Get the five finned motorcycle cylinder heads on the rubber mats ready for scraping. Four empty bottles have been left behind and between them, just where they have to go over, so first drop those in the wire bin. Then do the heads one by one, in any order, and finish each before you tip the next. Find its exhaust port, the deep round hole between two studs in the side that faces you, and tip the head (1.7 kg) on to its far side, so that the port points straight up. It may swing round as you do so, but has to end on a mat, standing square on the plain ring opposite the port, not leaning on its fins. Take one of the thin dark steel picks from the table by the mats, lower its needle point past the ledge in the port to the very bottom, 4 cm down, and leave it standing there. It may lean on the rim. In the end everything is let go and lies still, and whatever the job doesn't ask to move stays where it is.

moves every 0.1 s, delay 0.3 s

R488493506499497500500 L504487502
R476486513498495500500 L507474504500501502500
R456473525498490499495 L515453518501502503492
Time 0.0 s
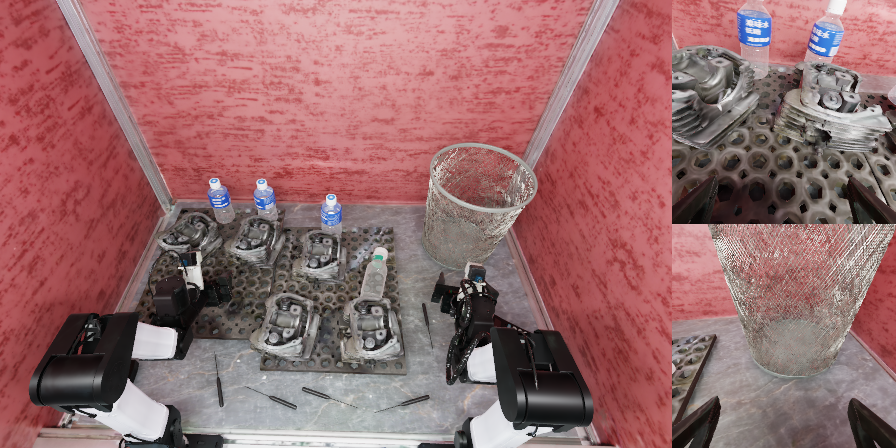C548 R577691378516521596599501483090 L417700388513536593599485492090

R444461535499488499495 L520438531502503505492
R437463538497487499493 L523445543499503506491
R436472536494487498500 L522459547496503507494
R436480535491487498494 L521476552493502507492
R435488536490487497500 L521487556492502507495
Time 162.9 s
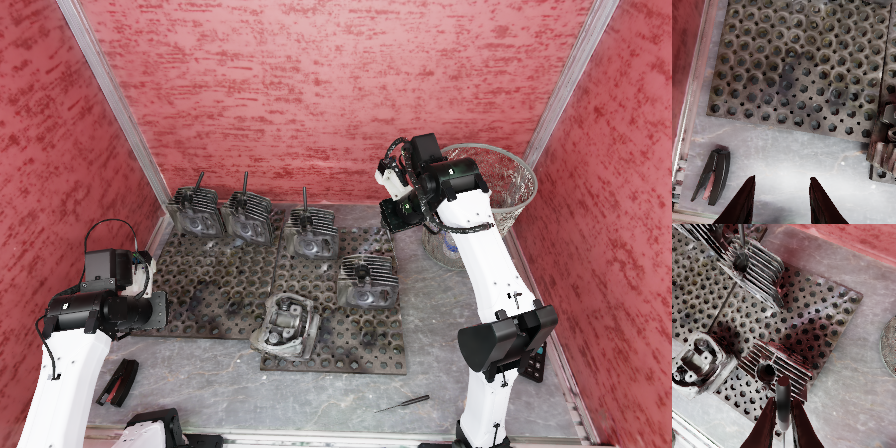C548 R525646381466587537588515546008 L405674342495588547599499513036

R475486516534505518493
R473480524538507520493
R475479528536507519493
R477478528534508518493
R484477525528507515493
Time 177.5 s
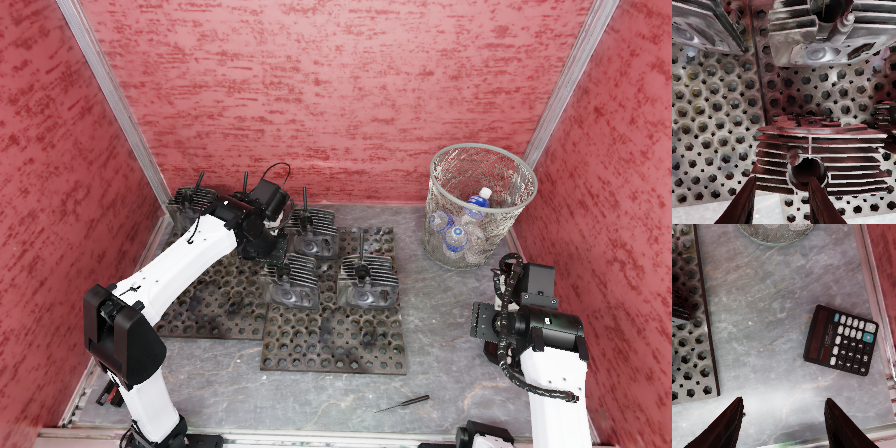C548 R577671337508588546598502479055 L460673379507593537598499483035

L503504496
L504503496
L504503496
L504502497
L502501498
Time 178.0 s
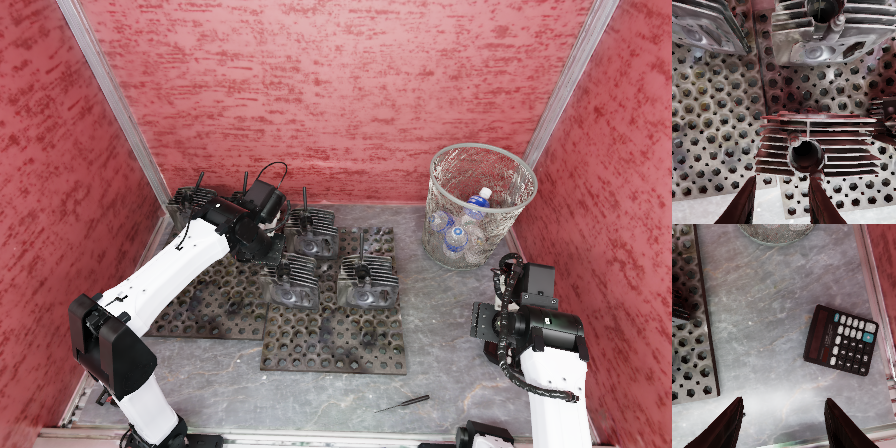C548 R577671337508588546598502479055 L460671376507592539598499483035

hold
hold
hold
hold
hold
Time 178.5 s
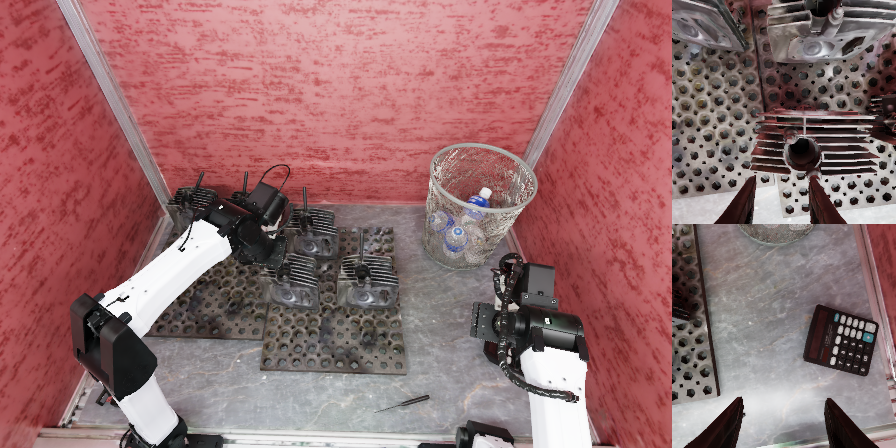C548 R577671337508588546598502479055 L460671375507592538599499483035

R495505496497505502500 L487500492501498500500
R489512492494510505500 L474501484501496500500
R480522484488519509494 L452500472502492499500
R476530477484526513494 L438495468505489498500
R474535472481532515493 L429495465506488498500
R475536470480536515500 L431496464506489498500
R475535469480537515494 L433499464506490499500
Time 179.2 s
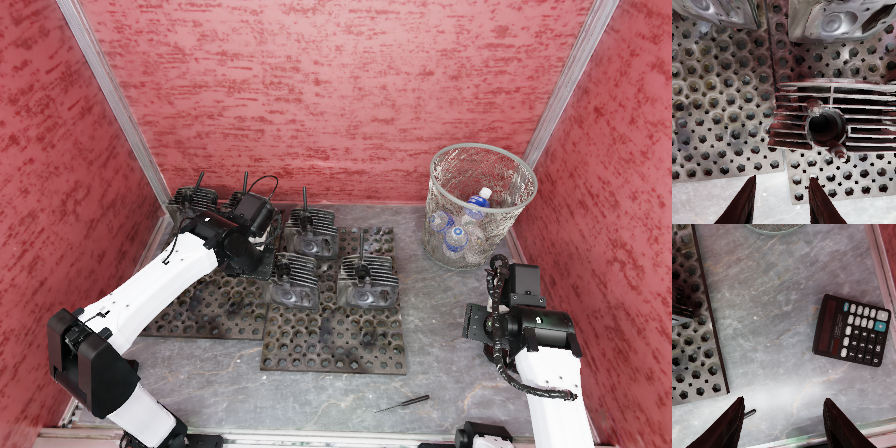C548 R572674335507591541596505472052 L451674367504593537599500487035

R475534470480538515495 L435502463505491499500
R473534470480538515493 L442503467504494500500
R470533470480537516495 L450503470503496500500
R468533470480536516494 L464504477501500500500
R467532472480536516500 L474505482500502500500
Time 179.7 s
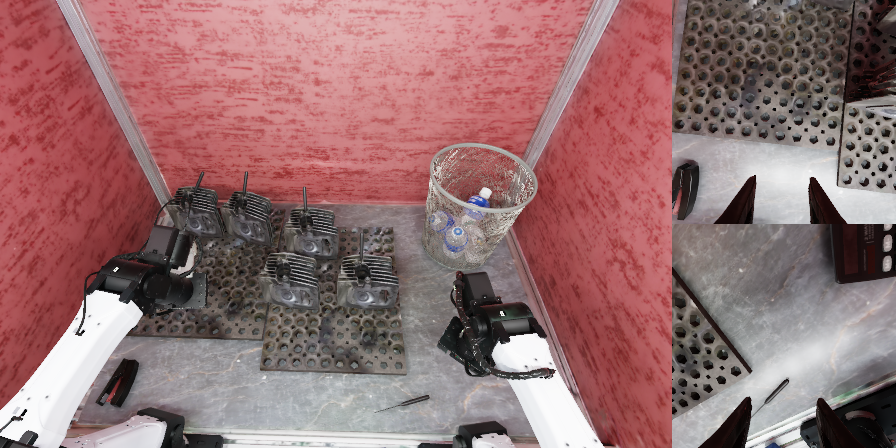C548 R560689326499599516575511434041 L416673349495589546599499512035

R469528476482534515495 L489503491499505500500
R471524479484531514500 L499503497499506499500
R476517484487525512500 L504502501499506499500
R480513487489520510500 L503502502500505499500
R487507491492513506500 L502501502500504499500
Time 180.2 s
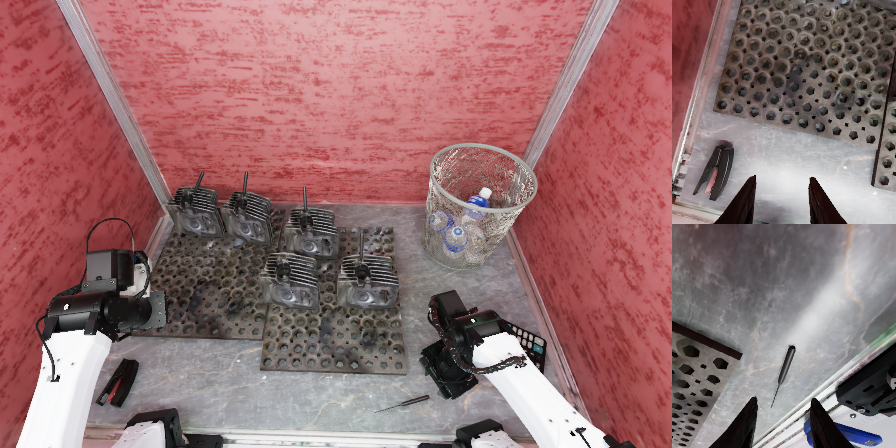C548 R550702317483598498542505409033 L404673342491588547598500518035

R492503493494508503500 L502501502500503498500
R496501494496504501500 L501500502
R498501494496502500500 L501500502
R499501493496501500500 L501500502
R500501492496501500500
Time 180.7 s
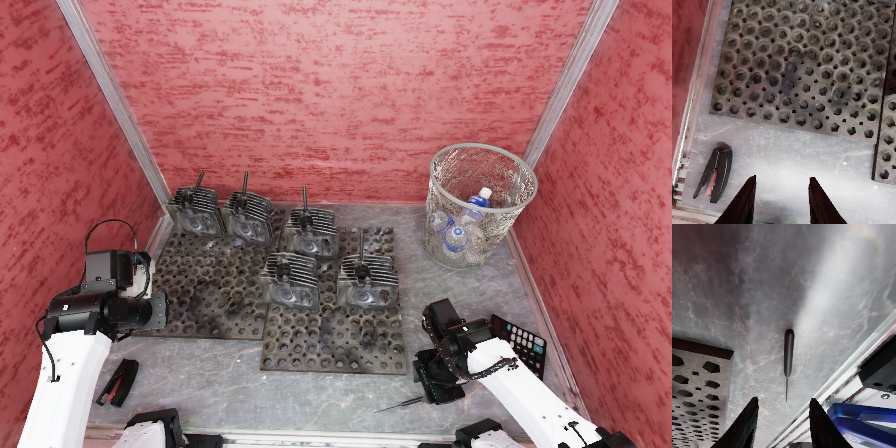C548 R545705316474597496526503403033 L405674342494588547599499514035

R501501493496500500500
R501501493496500499500
R501501495497500499500
R501500497 L499499501
hold
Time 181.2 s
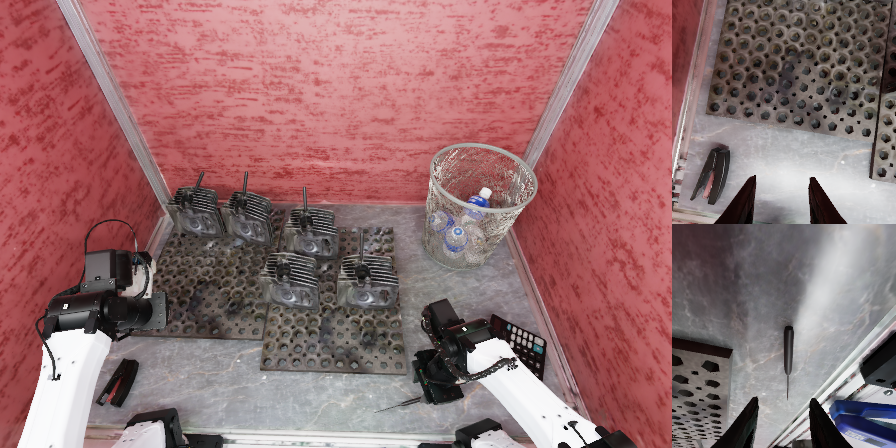C548 R545706315474596494525501403033 L405674342495588546599499513035

hold
hold
hold
hold
R501511502
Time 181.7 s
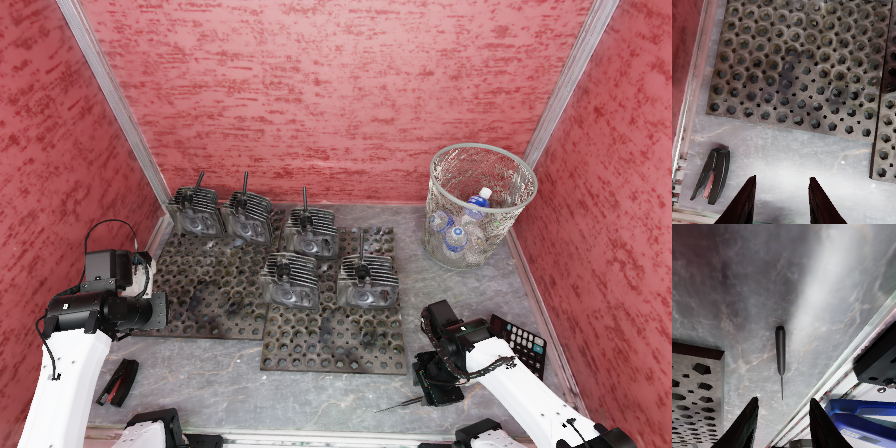C548 R545706314474596493525499403033 L405674342495588547599499513035

R502523503
R502530504
R500529507
R498520512505500502500
R498514513506500502500
R498510511505500502500
R498508509504500502500
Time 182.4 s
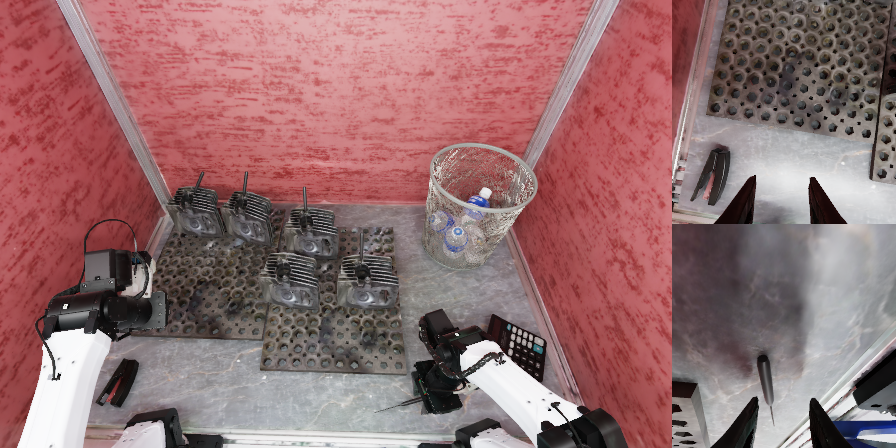C548 R546715312476596488524494403033 L405674342495588547599499513035

R499505507503500501500
R499503506503500501500
R499502505
R500502504
R500501503
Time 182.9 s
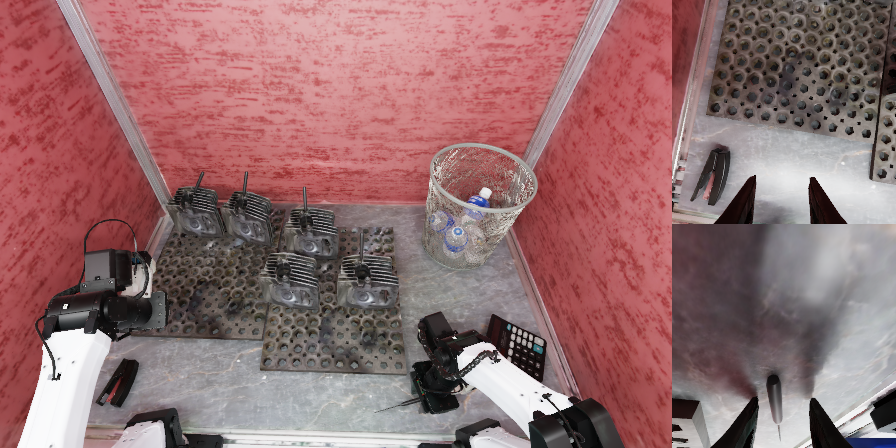C548 R546718314475596491524497403033 L405674342495588547599499513035

R500501503
R500501502
hold
hold
hold
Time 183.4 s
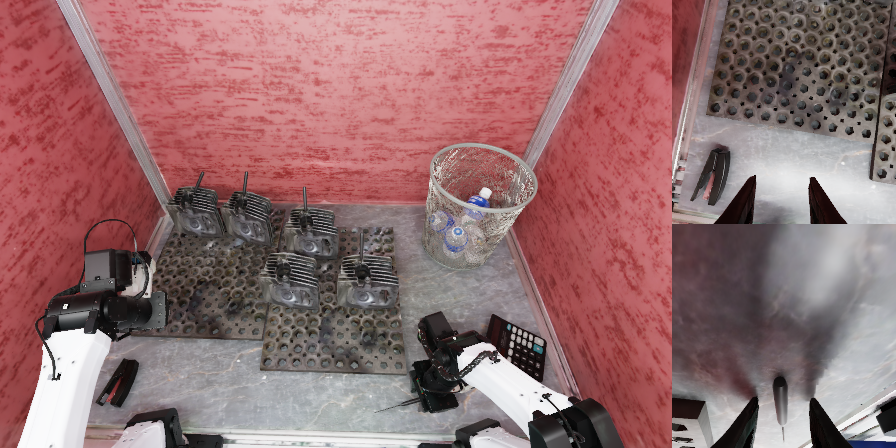C548 R546718315474596493524499403033 L405674342495588547599499513035

hold
hold
R500500500500499500468
R500500500499499500468
R500500499499500500488
R500500499499500500493
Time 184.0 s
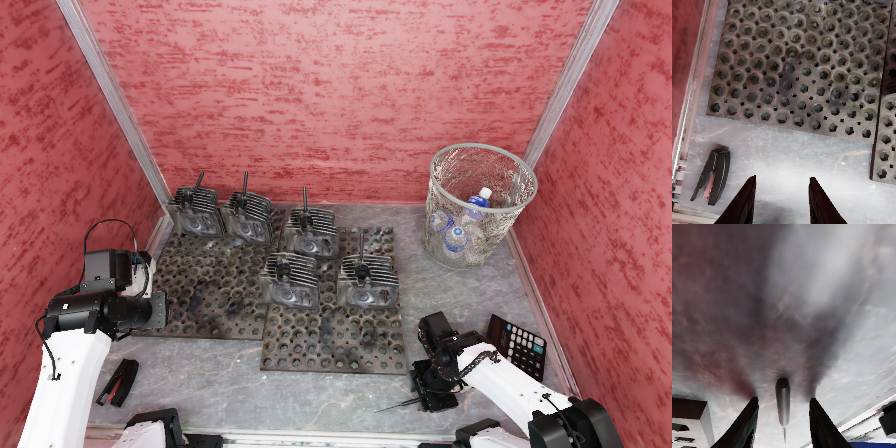C548 R545718315474596494524500403013 L405674342495588547599499513035

R500499500500500500493
R500499500500500500493
R500484500
R500469500
R493453508506494501493
R486443516512487502493
R478447523518479502493
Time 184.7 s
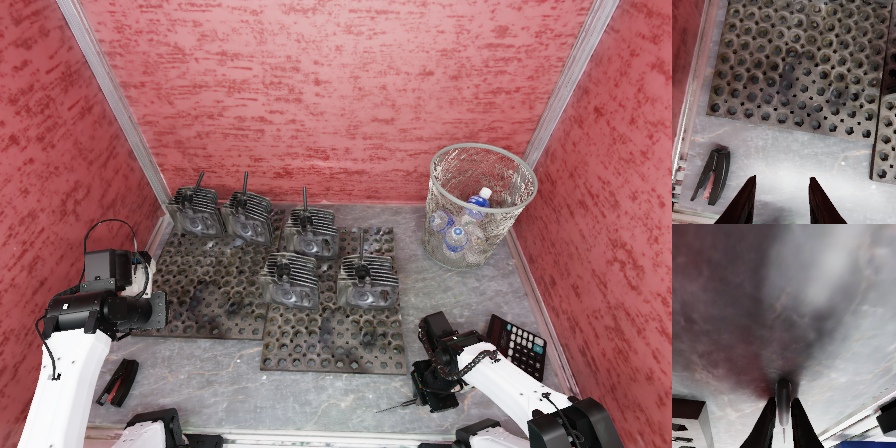C548 R546717315474596492524499403008 L405674342495588547599499513035

R473454526521473501493
R470459531525471500493
R469460536528470500493
R467458541530470500493
R466457545533469500493
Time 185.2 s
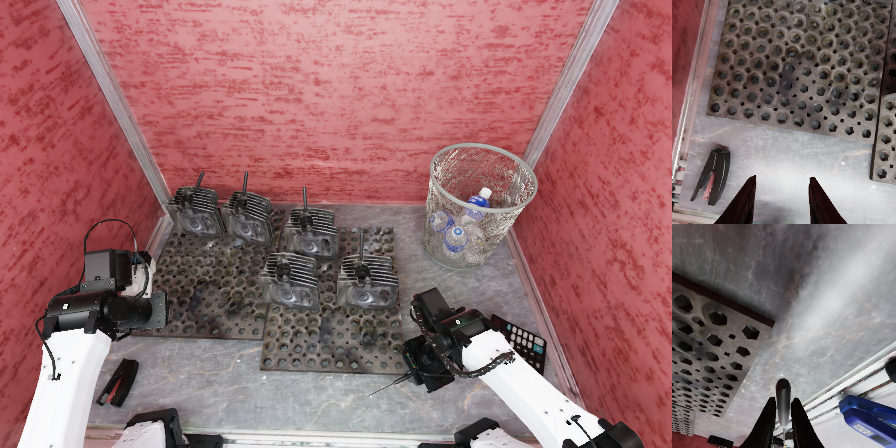C548 R536697323470595505547519414008 L405674342495588547599499513035

R463454548535469500493
R462452549537469500493
R460449551538469499493
R459447552539470499493
R457445552541470499493
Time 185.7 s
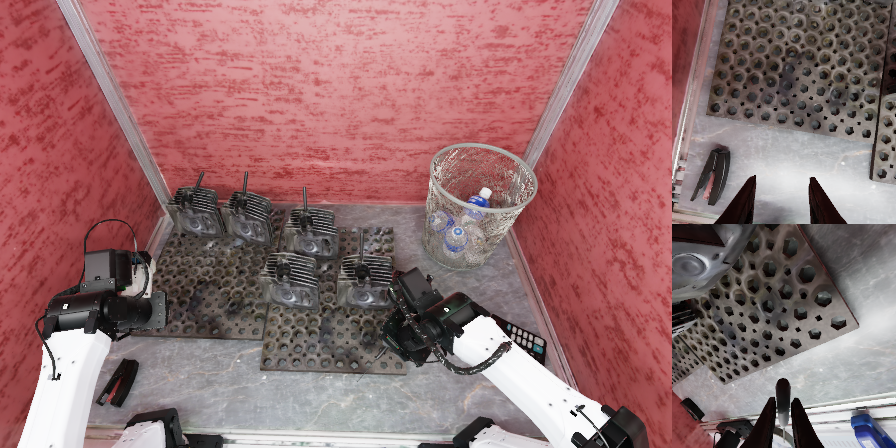C548 R525685334467592521573539444008 L405674342495588547599499513035

R456443552542471499493
R455440552543472499493
R454437553544472499493
R453434553546473499493
R452431552547474499493
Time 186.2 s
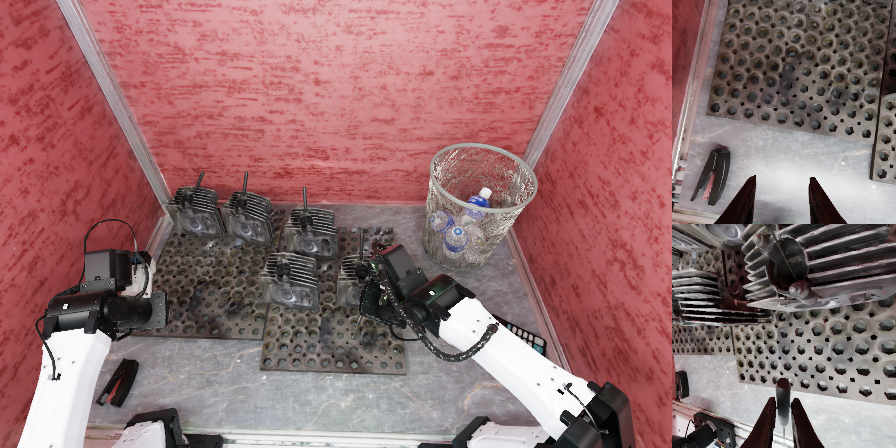C548 R512672349459582540588548492008 L405674342495588547599499513035

R454433547545477500493
R457434543542480500493
R465440535537485502493
R470444528532488503493
R479454518524492504493
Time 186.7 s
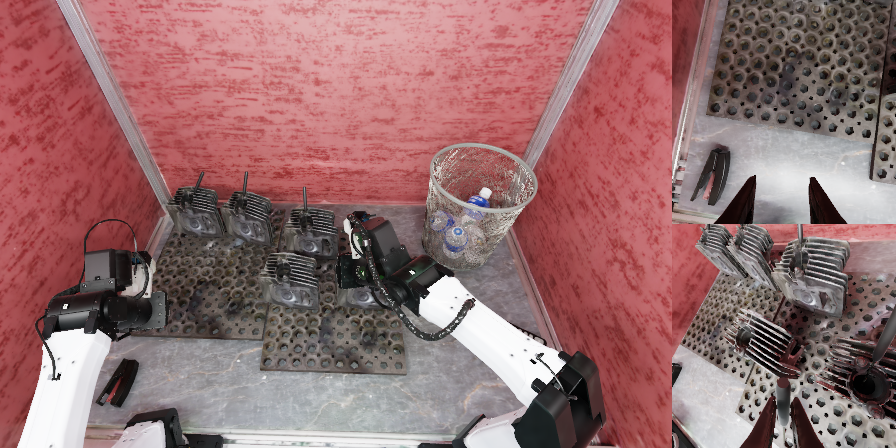C548 R497658367447564557585533542008 L405674342495588547599499513035

R484460512518495505493
R487465508513497506493
R489467506511498507493
R489468506510498507493
R490469506509498507493
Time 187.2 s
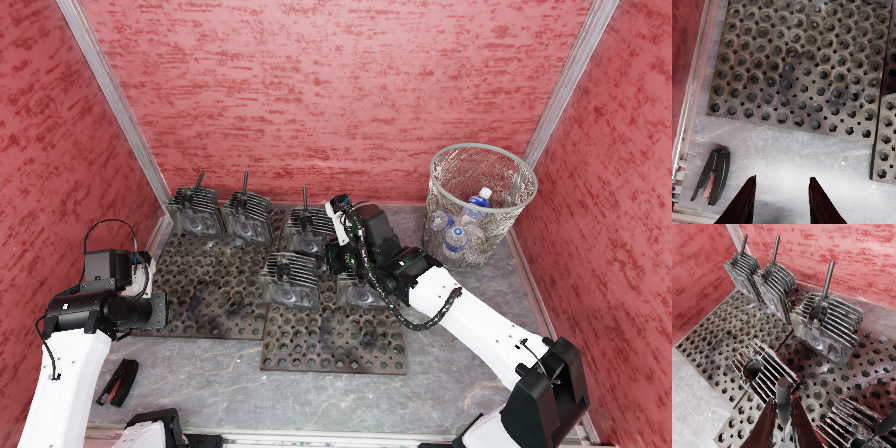C548 R492652372444555562581521555008 L405674342495588547599499513035

R491473505508499506493
R494481504506499505493
R496491502503500503493
R499497501
hold
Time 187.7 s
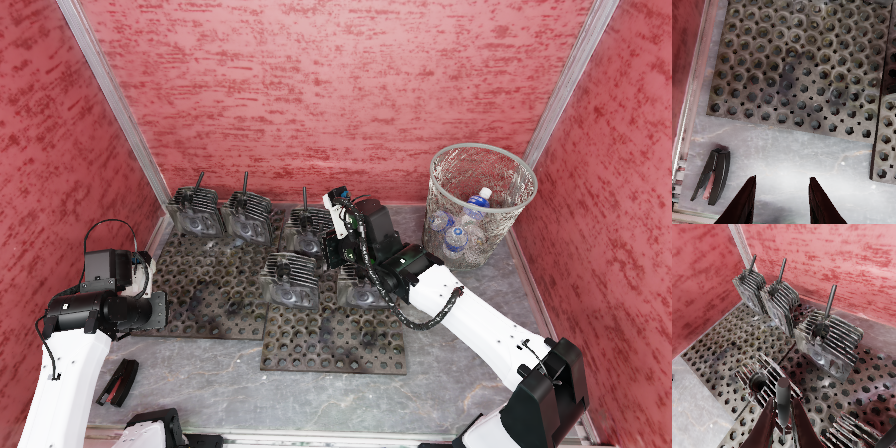C548 R490645374440547565579520558008 L405674342495588547599499513035

hold
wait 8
R489503504
R478504509500500500493
R460504516
R449503523502500500493
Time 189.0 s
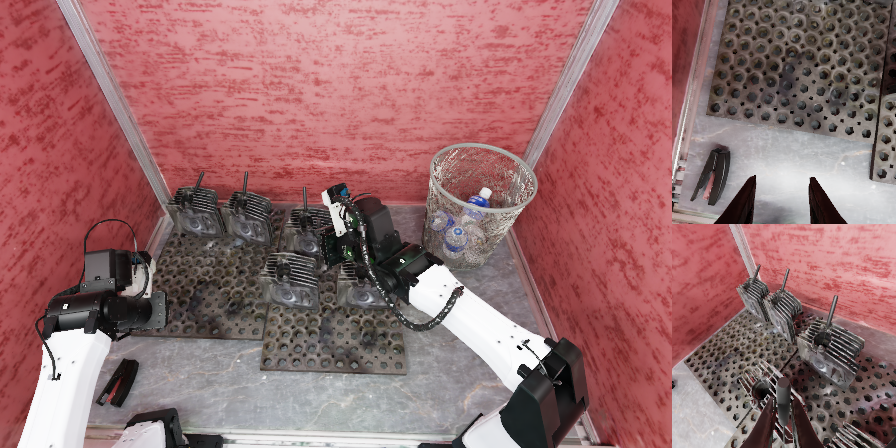C548 R489644374440546565579520559008 L405674342495588547599499513035

R449501524503501501493
R454500523504502502493
R472501515503503502493
R486501510503503502493
R497502505502503501493
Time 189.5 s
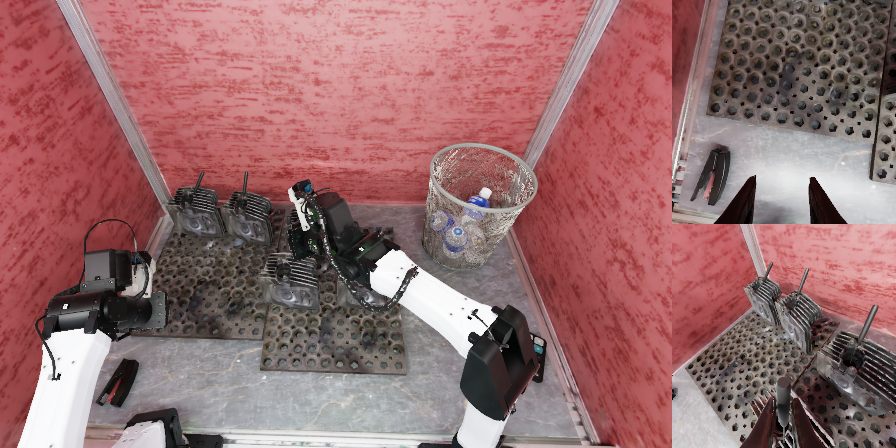C548 R471648380438547563577520561008 L405674342495588547599499513035

R500504503502503501493
R500510501
R500517499
R501522497
R501521497
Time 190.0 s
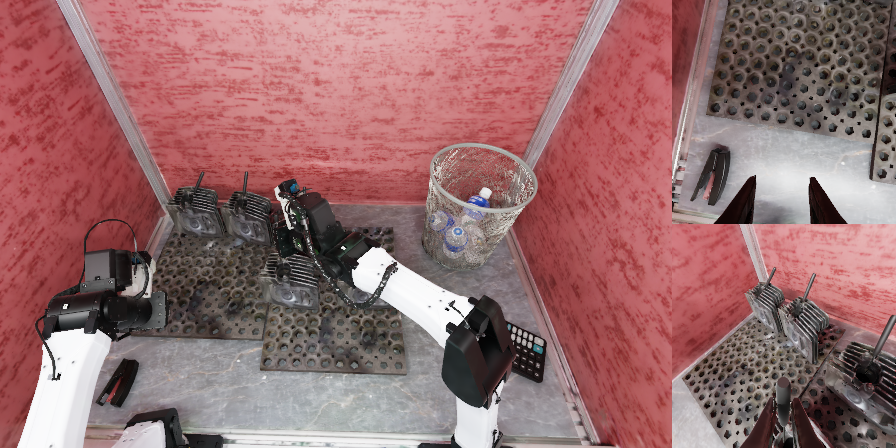C548 R465649383439545565578519560008 L405674342495588547599499513035

R501519496
R501517496502501502493
R502515496503501502493
R502512496503501502493
R502505497503501503493
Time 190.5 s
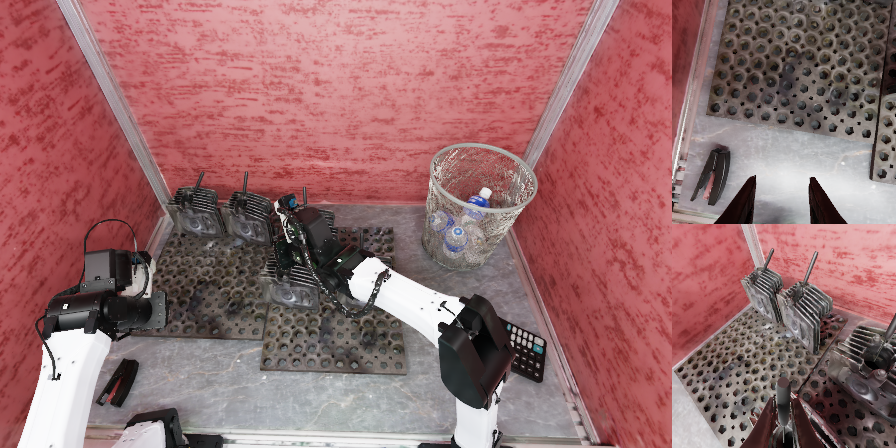C548 R465659381440547564578519560008 L405674342495588547599499513035

R502500498503501503493
R503497499503501503493
R503497498
R503497498
R503497499
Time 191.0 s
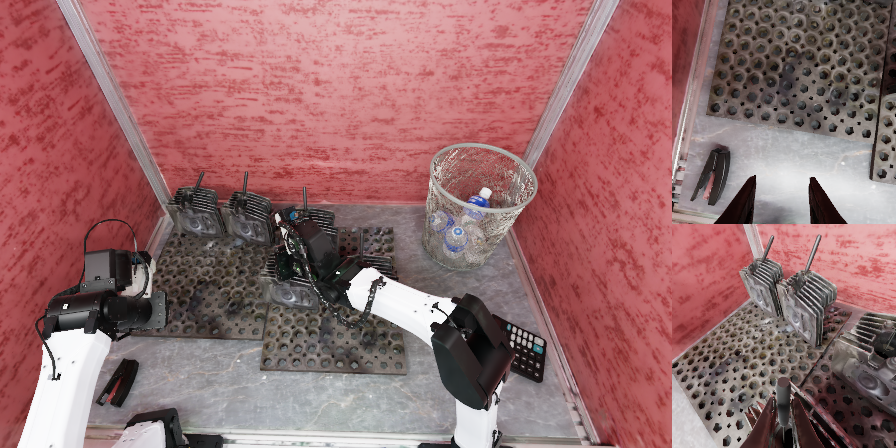C548 R464665380439546564578519560008 L405674342495588547599499513035

R503497499
R503497499
R503497499
R503497499
R502498499
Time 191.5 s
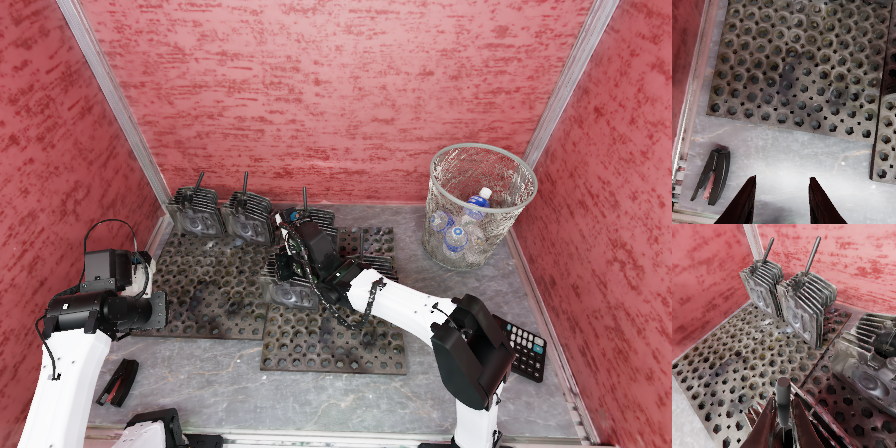C548 R464665380439545565578519560008 L405674342495588547599499513035

R502498499
R502498499
R502498499
R501498499
R501499500
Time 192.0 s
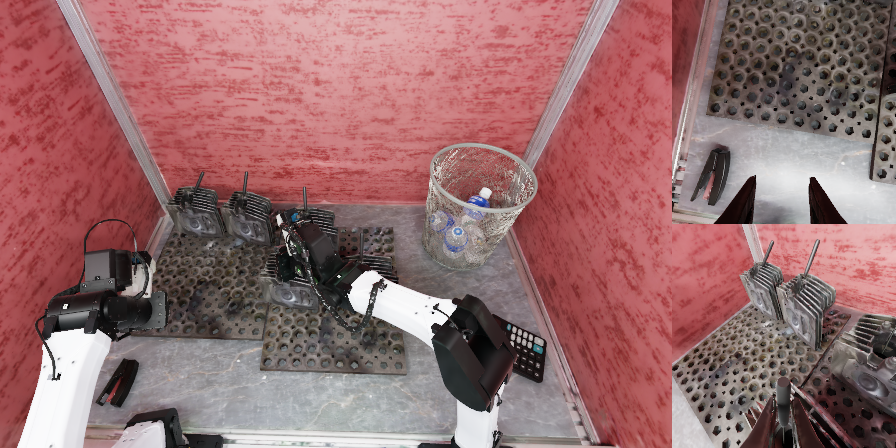C548 R465665380439544566578519560008 L405674342495588547599499513035

hold
hold
hold
hold
hold
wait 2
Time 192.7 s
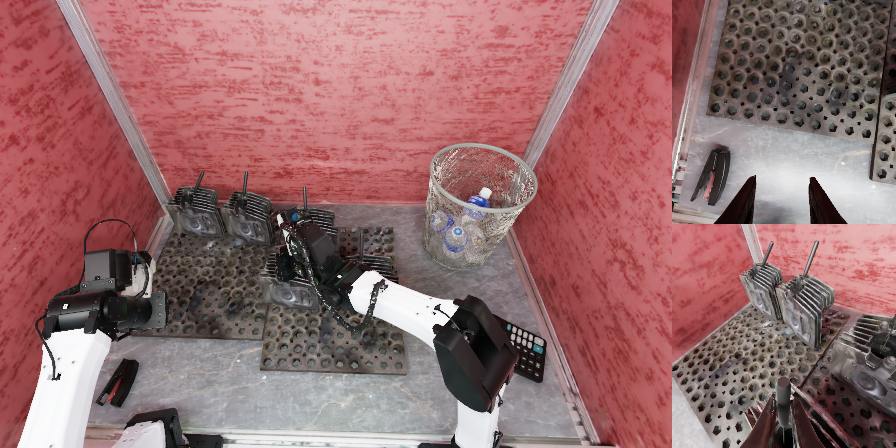C548 R465665379439544566578519560008 L405674342495588547599499513035

hold
R500499500500500500540
R500499500500500500540
R500499500500500500540
R500499500500500500519
R500499500500500500512
hold
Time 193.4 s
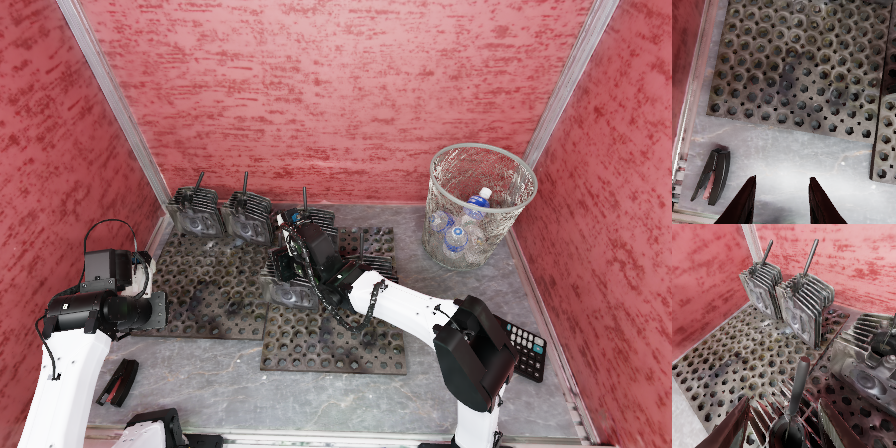C548 R465665379439544566578519560049 L405674342495588547599499513035

hold
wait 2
R504495496
R508490491
R516483483
R522482477
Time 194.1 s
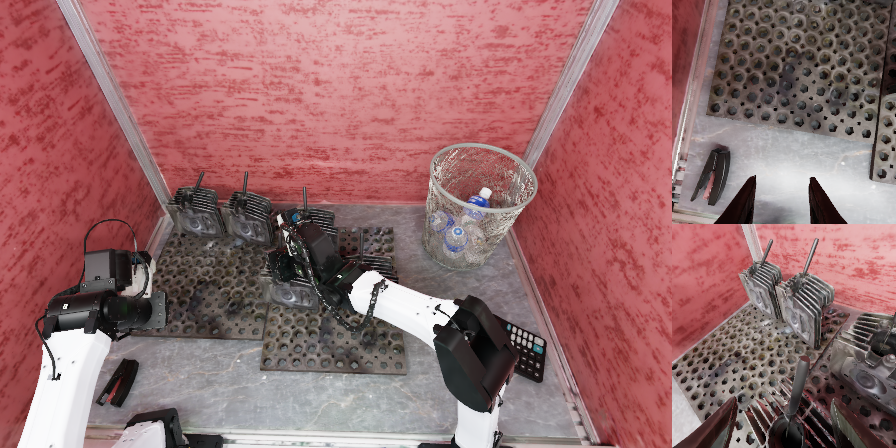C548 R465665379439545566578519559064 L405674342495588547599499513035

R535493474496503497500
R544503474493506495500
R558518475489511492500
R569527477486515490500
R576532479484517489500
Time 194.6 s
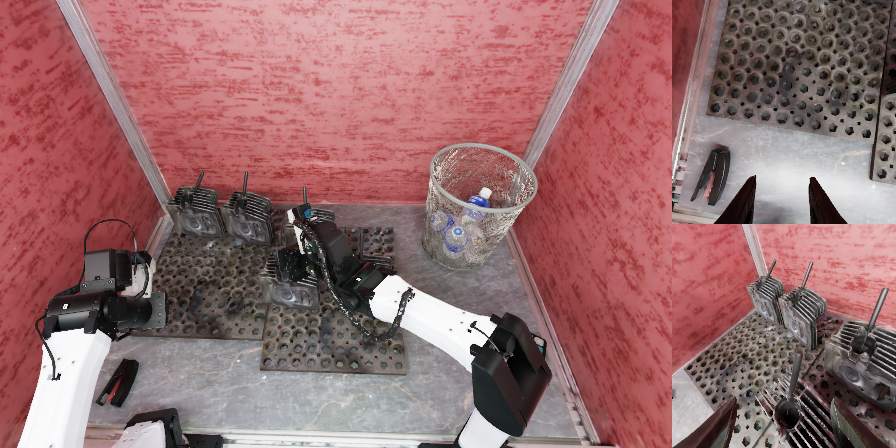C548 R473654372438541567578520559064 L405674342495588547599499513035

R580533481483519488500
R580534480483519488500
R580536478482519488500
R580537476481518487500
R580537475481518487500
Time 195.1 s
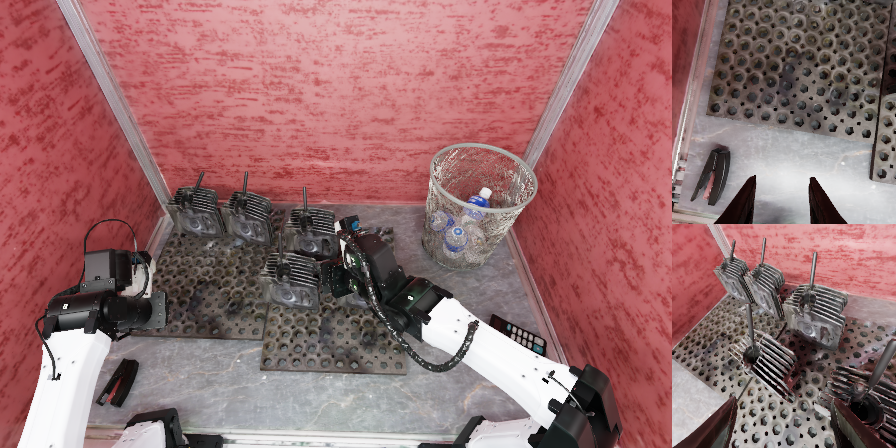C548 R499654362453553570588521543064 L405674342495588547599499513035

R580536474481518487500
R580537472480517487500
R579536471480517488500
R576536470479515488500
R573535468478513489500
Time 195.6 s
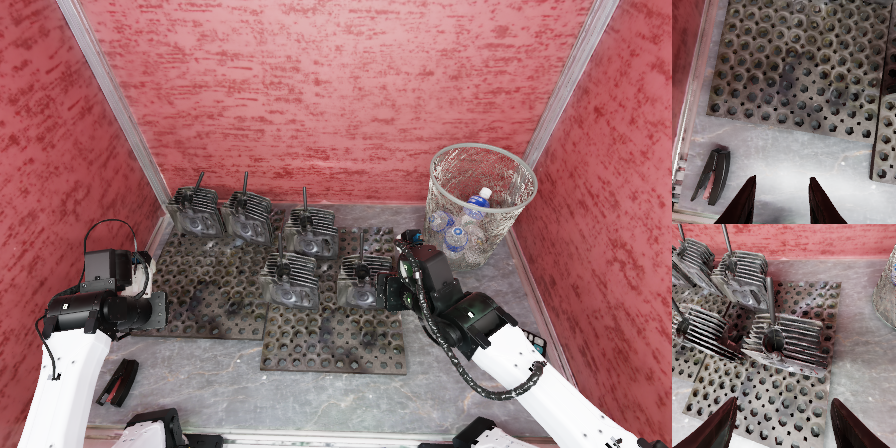C548 R533659353478568570597518514064 L405674342495588547599499513035

R571534468478511490500
R562532469479508491500
R553528471481505493500
R536525477483501495500
R526521482486499497500
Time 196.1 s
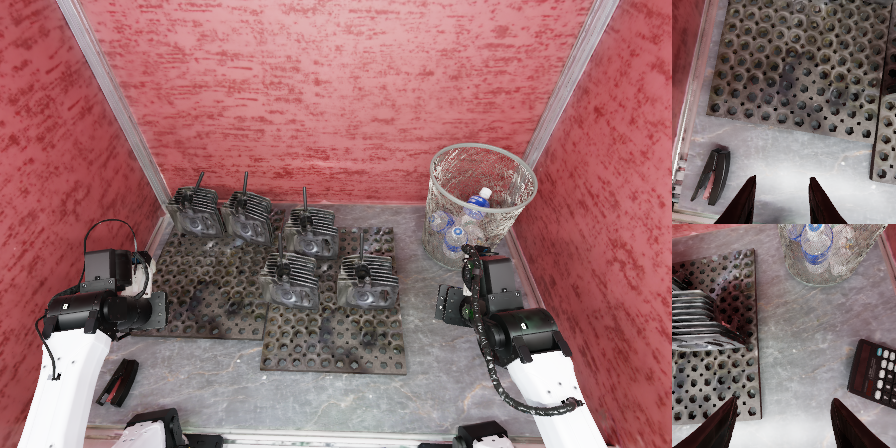C548 R563664344502579561598509485064 L405674342495588547599499513035

R512517489489496498500
R502515494491495500500
R497514497492495501500
R497512498493496501500
R498512499494497501500
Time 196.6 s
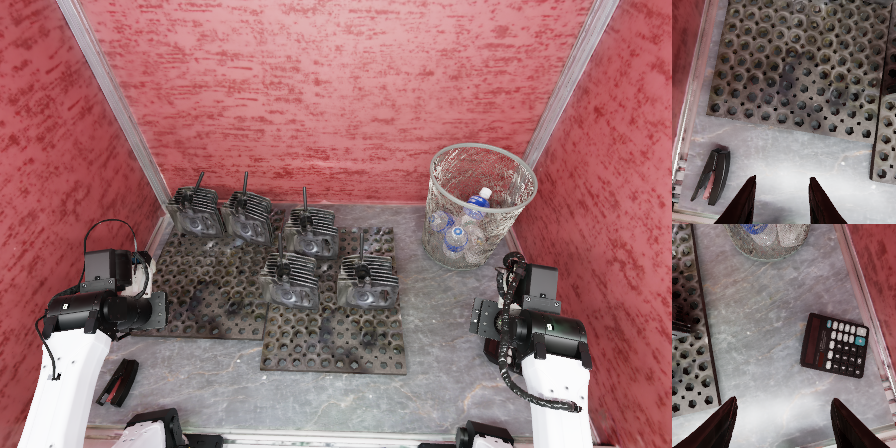C548 R578668337512585550597501475064 L405674342495588547599499513035

R498511499494498501500
R498509499496498501500
R498507498497499501500
R499505499
R500503498
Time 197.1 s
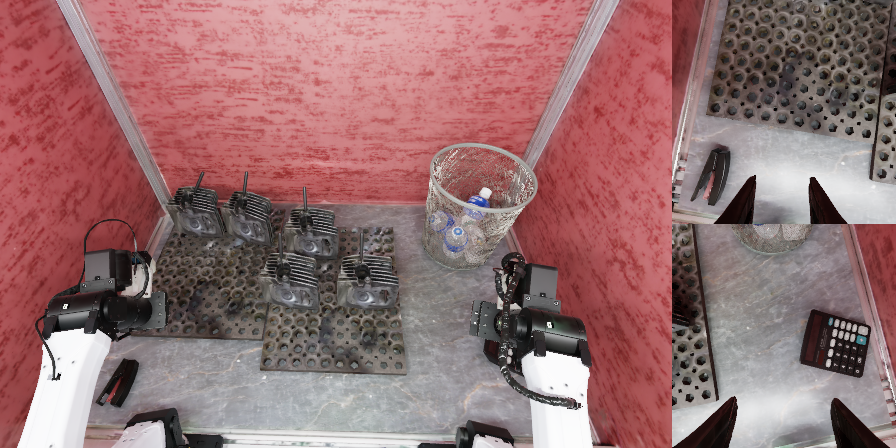C548 R578669337511587548598500478064 L405674342495588547599499513035

R500502499
hold
hold
hold
hold
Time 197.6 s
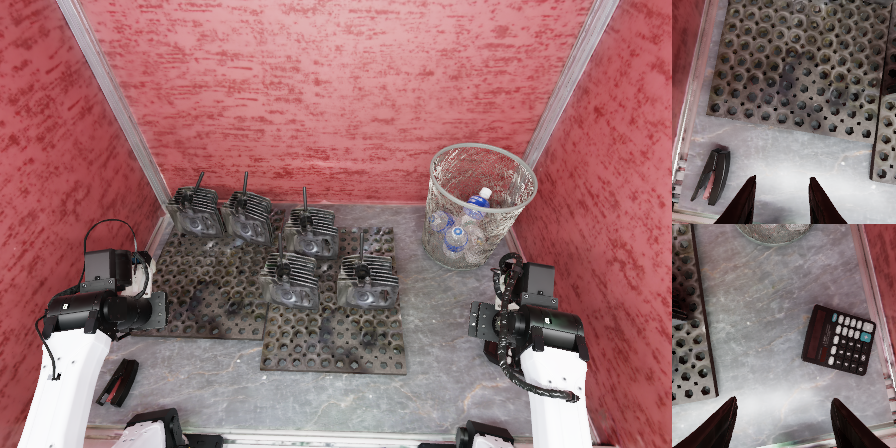C548 R577671337509589546598501479064 L405674342495588547599499513035

hold
hold
hold
hold
hold
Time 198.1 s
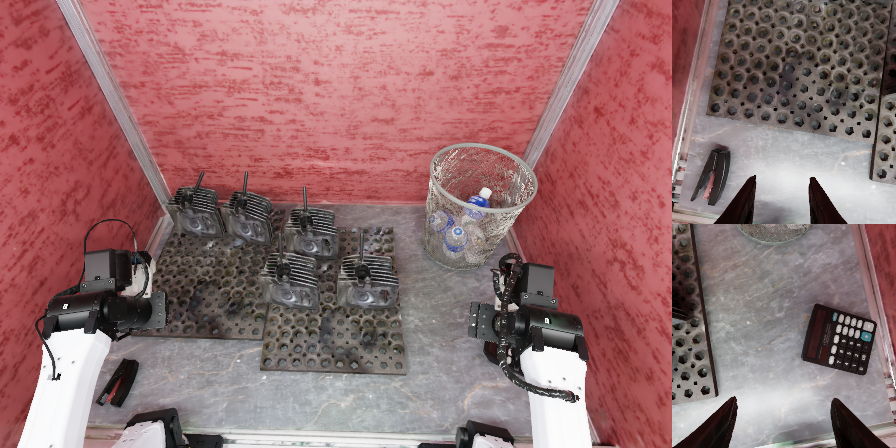C548 R577671337509589545598501479064 L405674342495588547599499513035

hold
hold
hold
hold
hold
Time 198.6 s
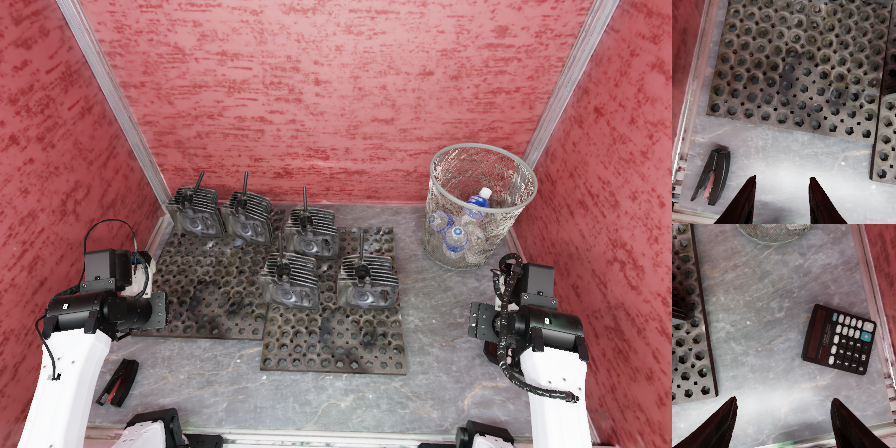C548 R577671336509589546598501479064 L405674342495588547599499513035

done
